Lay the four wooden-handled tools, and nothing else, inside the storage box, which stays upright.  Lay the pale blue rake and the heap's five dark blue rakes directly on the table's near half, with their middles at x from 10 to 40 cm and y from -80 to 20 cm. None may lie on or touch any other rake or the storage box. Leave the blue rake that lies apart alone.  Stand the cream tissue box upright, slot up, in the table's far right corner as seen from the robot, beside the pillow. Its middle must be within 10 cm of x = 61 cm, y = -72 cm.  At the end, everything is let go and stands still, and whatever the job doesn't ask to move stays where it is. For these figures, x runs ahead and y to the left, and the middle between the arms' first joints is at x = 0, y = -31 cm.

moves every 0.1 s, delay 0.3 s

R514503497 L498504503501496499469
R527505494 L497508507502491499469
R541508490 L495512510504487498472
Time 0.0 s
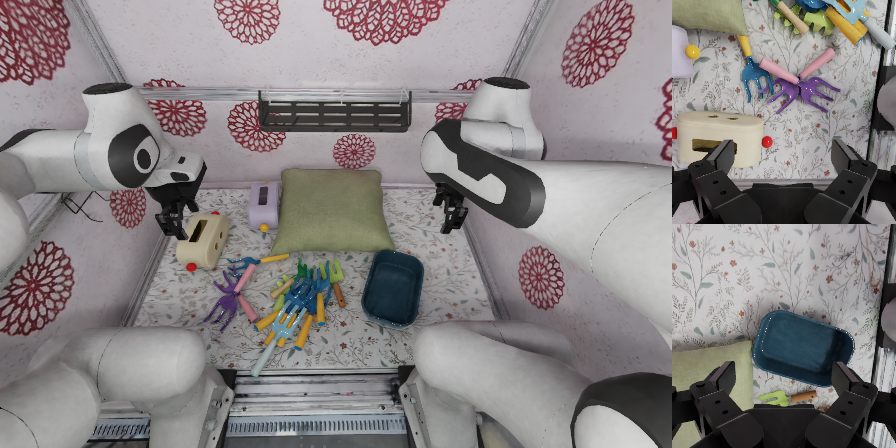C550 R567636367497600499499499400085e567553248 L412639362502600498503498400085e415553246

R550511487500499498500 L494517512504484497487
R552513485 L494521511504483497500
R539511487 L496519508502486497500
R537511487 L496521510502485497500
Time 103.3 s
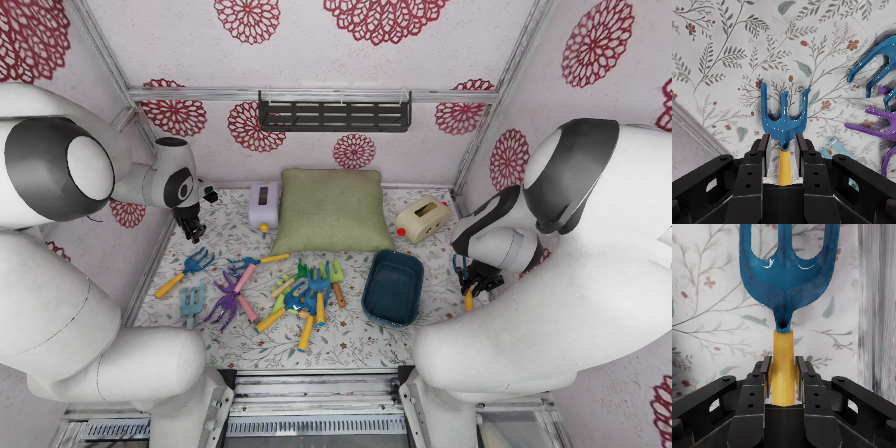C550 R604702349492598481598504480021e577547300 L388686386483598486582506443023e411549305

R491508502501499503490
R490508502501499503490
R490509502501499503490
R490509502501499503490
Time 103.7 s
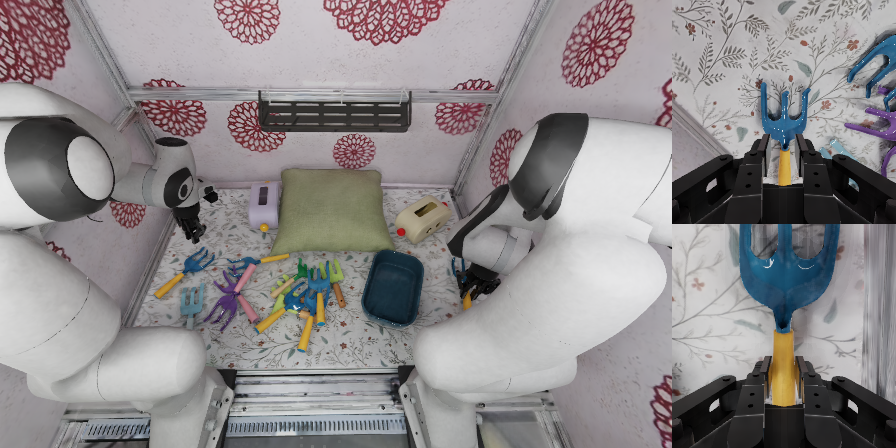C550 R605706348492598481598504480021e577549307 L388686386483598486582506443023e411549305

R490506501501499503490
R490504501501499503490
R491502500501499503490
R491500500501499503490
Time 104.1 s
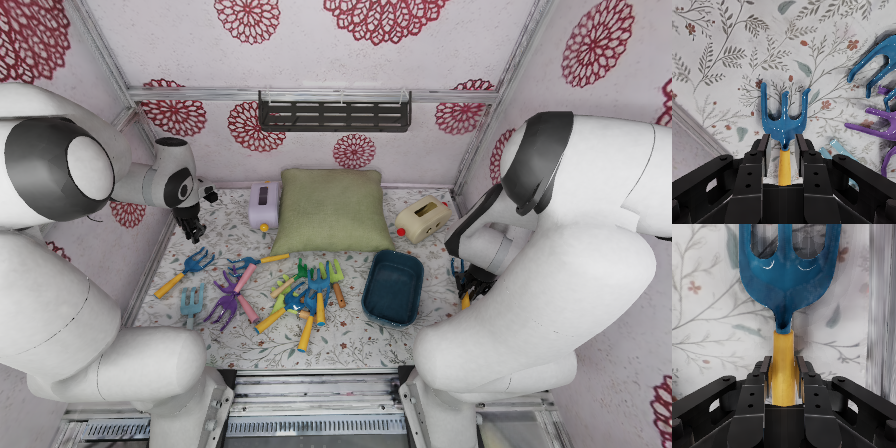C550 R605709349492598481598505480021e576550310 L388686386483598486582506443023e411549305

R490500500501499503490
R490500500501499503490
R491500500501499503514
R494499499500500502513
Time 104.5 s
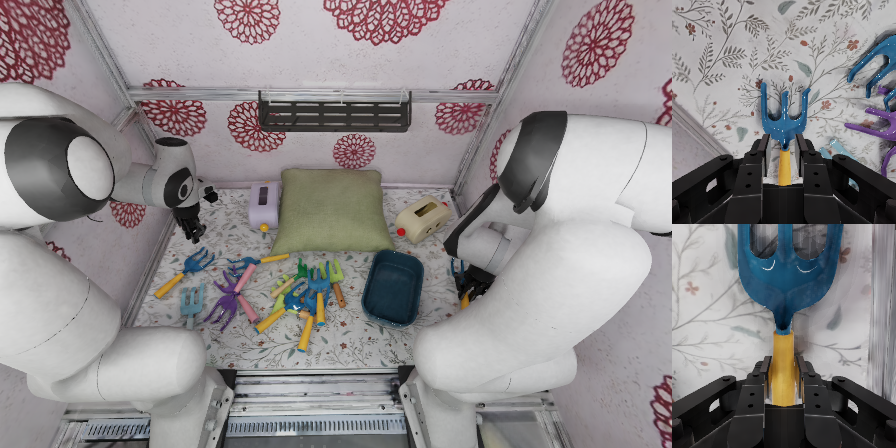C550 R604710349492598481598505480021e576550312 L388686386483598486582506443023e411549305

R496499498500500501513
R498499497500501501506
R498499497
R499499497
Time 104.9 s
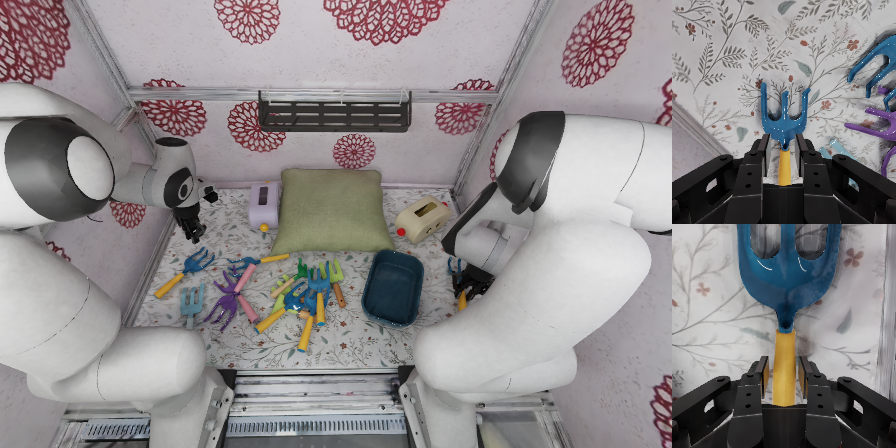C550 R603710350490598482598506481031e576550312 L388686386483598486582506443023e411549305

R499498498
R499498500
R499498501
R499498501
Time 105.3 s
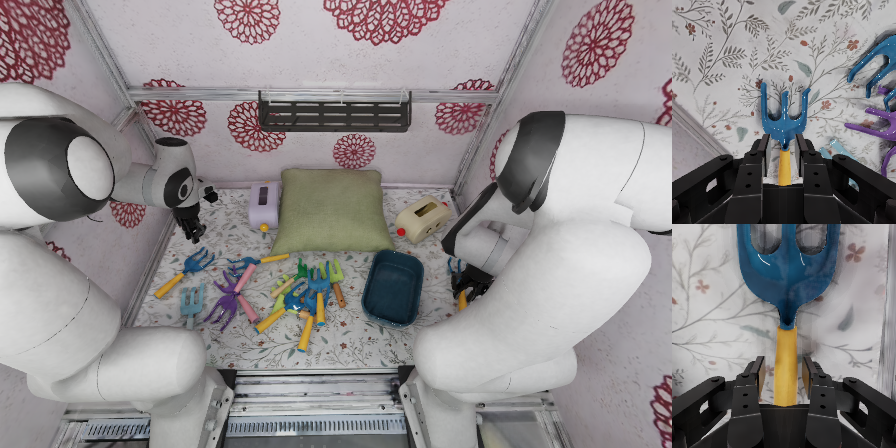C550 R602710349490598482598507481034e576550312 L388686386483598486582506443023e411549305

R499498501
R499498501
R499498501
R499498501
R499498501
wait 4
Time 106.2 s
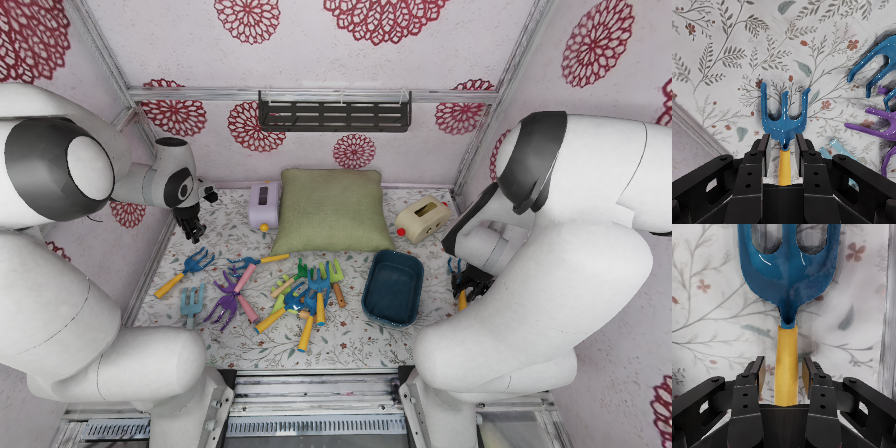C550 R602710349489598482598507480034e576550311 L388686386483598486582506443023e411549305

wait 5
R502488502
R503475504
R504457505
R505442507
R490447507501500499506
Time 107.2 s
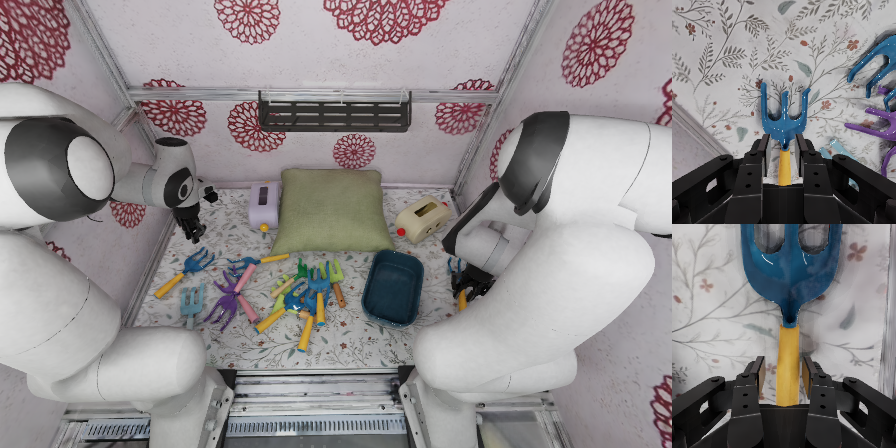C550 R602709349489598482598507481034e576549309 L388686386483598486582506443023e411549305

R475458504501499499506
R463472501499499499506
R455486497498498498500
R452495496497497497500
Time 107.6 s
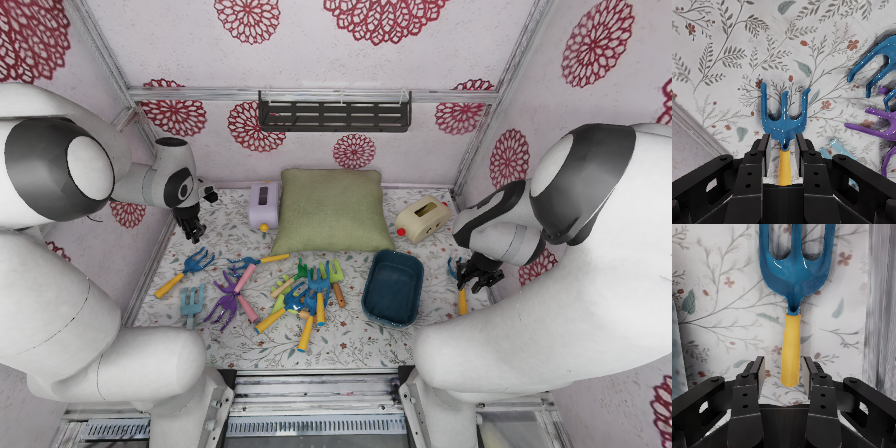C550 R601696351488597481598508482037e577546293 L388686386483598486582506443023e411549305

R452499497496496497500
R466500497497498497500
R466500499497498498500
R462500500497499498500
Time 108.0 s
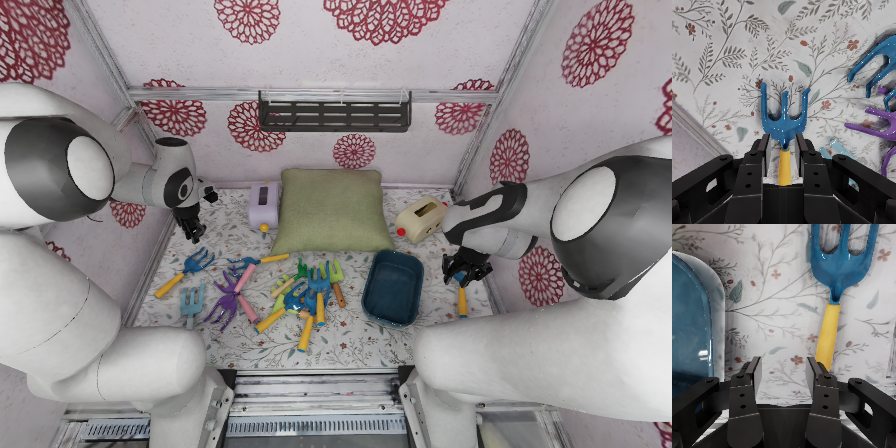C550 R588690351488597480598509485040e575545282 L388686386483598486582506443023e411549305

R455499500497499499500
R463499500
R461499499498499499500
R459499499498499499500
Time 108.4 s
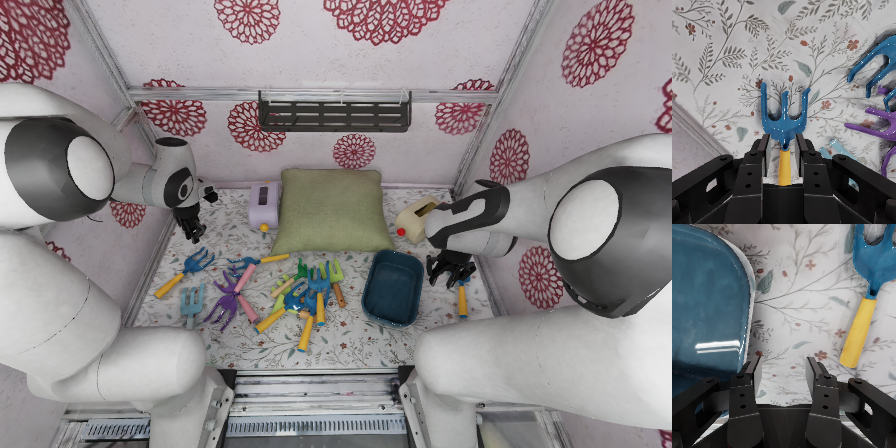C550 R578690350490597477599507488040e574545281 L388686386483598486582506443023e411549305

R453499499497499499500
R463500499
R462500499498499498500
R460500500497499498500
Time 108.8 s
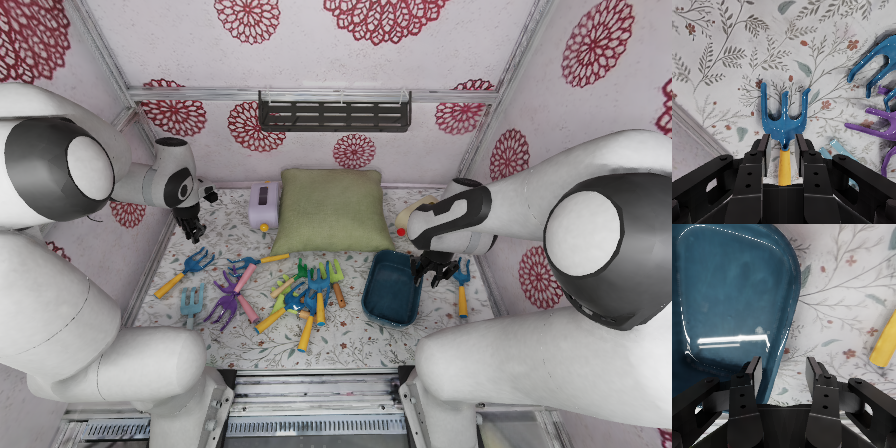C550 R566690350491597475599507491040e573545282 L388686386483598486582506443023e411549305

R454501500497499498500
R464501501497499498500
R462502503496499498500
R460503504496499498500
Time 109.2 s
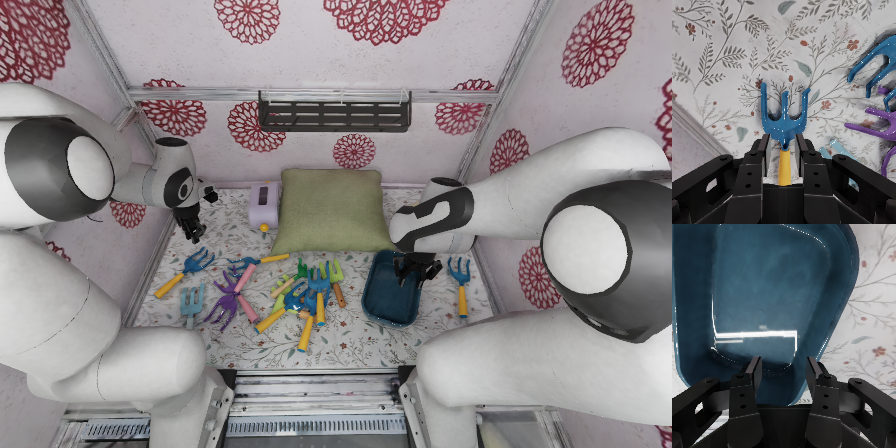C550 R555689349492596474600507494040e572545283 L388686386483598486582506443023e411549305

R454504504495499497500
R464506505495499497500
R461507504495499496500
R459508504494499496500
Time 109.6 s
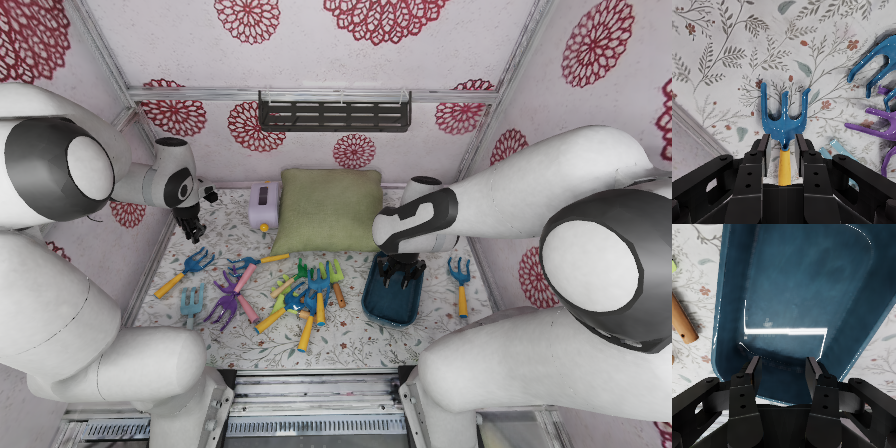C550 R543688348492596473600507496040e570545283 L388686386483598486582506443023e411549305

R453508504494499496500
R462508504495499497500
R460508505495499497500
R457509504495499496500
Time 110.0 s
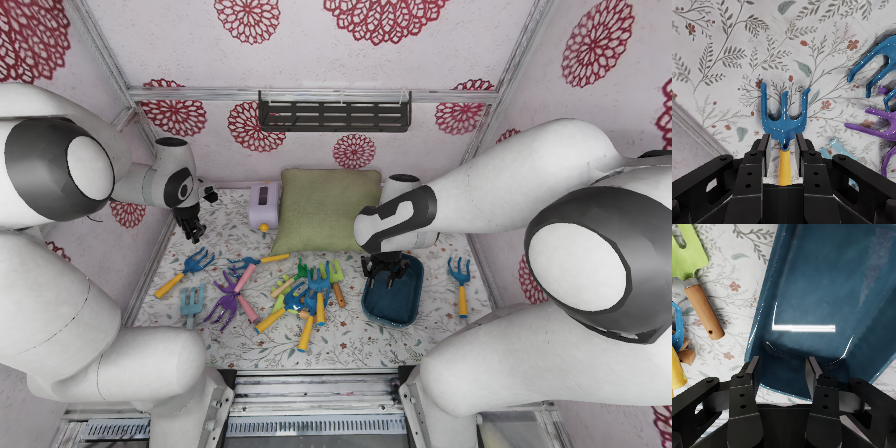C550 R532688348494595470600506499040e567545287 L388686386483598486582506443023e411549305

R451508504494499496500
R460509503495499496500
R458510503495499496500
R456511503495499496500
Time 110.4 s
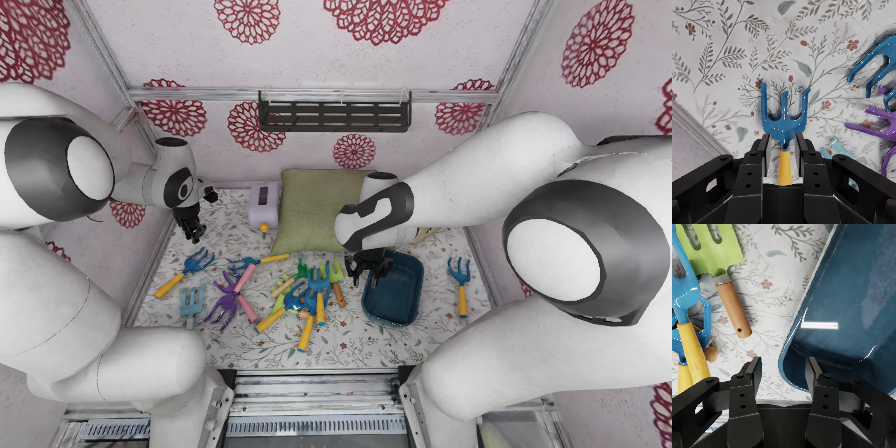C550 R521688348496595468600505502040e563545292 L388686386483598486582506443023e411549305

R452510503495499496500
R460510503495499497500
R462512503495499497500
R466513502495500497500
